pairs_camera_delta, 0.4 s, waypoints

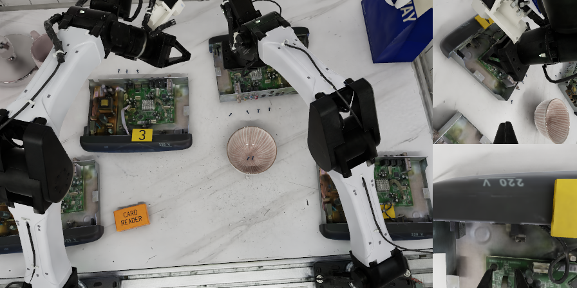R 51 -205 915, -15 1 99, 98 -10 15, 19. L -68 -188 778, 75 6 66, 59 38 -71, 0. Camera 833, 0 -32 -95

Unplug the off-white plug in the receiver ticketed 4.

R: position x=+1 y=+1 z=+0 rotation rx=-0.4 ry=+0.4 rz=-0.2 grip=+1
